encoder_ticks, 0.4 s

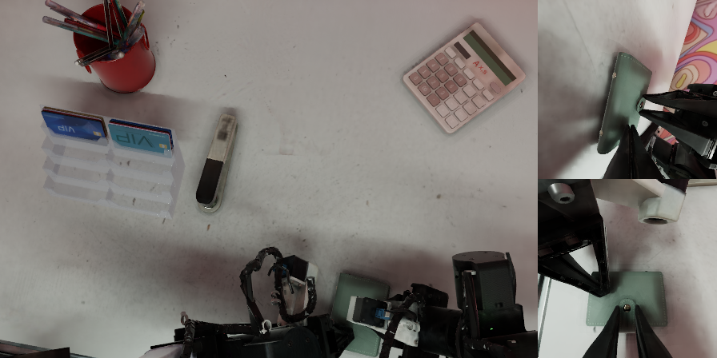R joints 18 77 25 -23 -36 -64, 175 -142 31, 3 64 -77, 100 -6 -2, 20. L joints -71 106 39 28 -1 -90, 145 -103 32, 27 -73 -63, 22 -59 78, 0. Camera 158 -5 817, 23 6 -97, 18 -98 -1
2252,2921,2337,1788,1637,1322,20,1237,3251,2493,2365,2037,1020,0

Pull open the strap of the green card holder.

2250,2922,2338,1787,1636,1318,0,1236,3288,2487,2409,2033,1019,0
